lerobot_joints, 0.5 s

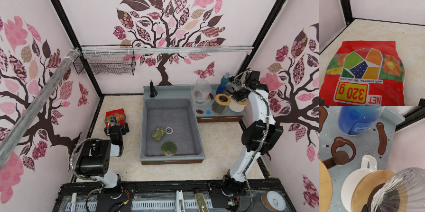R joints -16 113 117 -55 2 -43, 493 -457 248, 59 -22 -78, 29 -85 45, 7. L joints 0 92 20 52 -15 -4, 384 354 86, 90 29 -32, 29 -96 -4, 95. Camera -126 62 885, 64 -1 -77, -2 -100 -1
{"right_j1.pos": -16.4, "right_j2.pos": 113.3, "right_j3.pos": 116.8, "right_j4.pos": -54.6, "right_j5.pos": 2.3, "right_j6.pos": -43.1, "right_grip.pos": 7, "left_j1.pos": 0.5, "left_j2.pos": 91.9, "left_j3.pos": 20.3, "left_j4.pos": 51.8, "left_j5.pos": -15.3, "left_j6.pos": -3.9, "left_grip.pos": 100}

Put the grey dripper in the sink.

{"right_j1.pos": -16.4, "right_j2.pos": 120.5, "right_j3.pos": 140.1, "right_j4.pos": -71.2, "right_j5.pos": 2.4, "right_j6.pos": -43.2, "right_grip.pos": 0, "left_j1.pos": 0.5, "left_j2.pos": 91.9, "left_j3.pos": 20.3, "left_j4.pos": 51.8, "left_j5.pos": -15.3, "left_j6.pos": -3.9, "left_grip.pos": 100}
